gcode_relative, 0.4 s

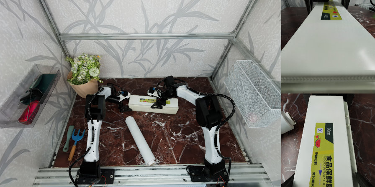R 440 -31 75, 8 71 -70, 99 -11 0, 85. L 457 120 26, -11 -93 -34, -99 12 1, 95. Camera -142 66 880, 63 -1 -77, -2 -100 0

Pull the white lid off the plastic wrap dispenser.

T1 G91 G1 X0.0 Y0.0 Z0.0 A0.0 B0.0 C0.0 S73.4
T2 G91 G1 X0.7 Y-0.2 Z1.8 A-0.1 B-0.2 C0.1 S92.9
